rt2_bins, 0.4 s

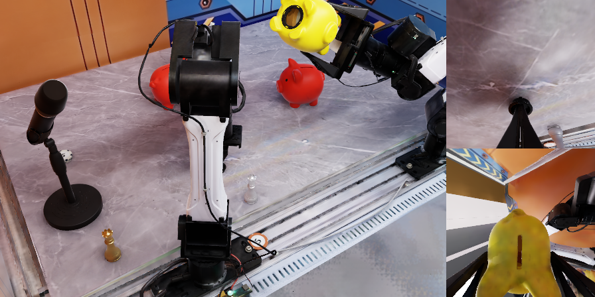R 176 -50 308, 34 81 48, -11 54 -83, 94. L 221 151 16, -4 2 -100, -57 -82 0, 1. Camera -416 520 712, 64 -39 -66, -52 -86 0

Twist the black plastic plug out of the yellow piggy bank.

0 128 128 128 128 128 128 112 129 128 131 127 126 128 212
